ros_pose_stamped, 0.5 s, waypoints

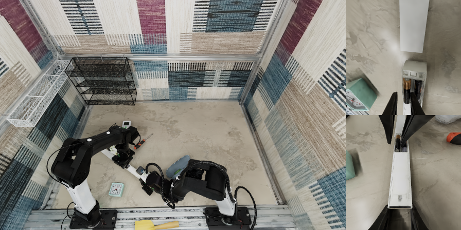R 179 100 13, 48 69 -54, 82 -57 0, 28. L 241 203 38, -22 14 -97, 78 -57 -26, 19. Camera -114 -61 890, 64 0 -77, -2 -100 -1
right_pose: {position: {x: 0.1794, y: 0.1003, z: 0.0128}, orientation: {x: -0.778, y: -0.407, z: -0.424, w: 0.221}}
right_gripper: {position: 0.0278}
left_pose: {position: {x: 0.2413, y: 0.2035, z: 0.0379}, orientation: {x: -0.883, y: -0.451, z: 0.064, w: 0.114}}
left_gripper: {position: 0.0185}

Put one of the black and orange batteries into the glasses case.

right_pose: {position: {x: 0.1825, y: 0.0985, z: 0.0129}, orientation: {x: -0.780, y: -0.406, z: -0.424, w: 0.218}}
right_gripper: {position: 0.0104}
left_pose: {position: {x: 0.2462, y: 0.2002, z: 0.0392}, orientation: {x: -0.882, y: -0.456, z: 0.061, w: 0.106}}
left_gripper: {position: 0.0177}
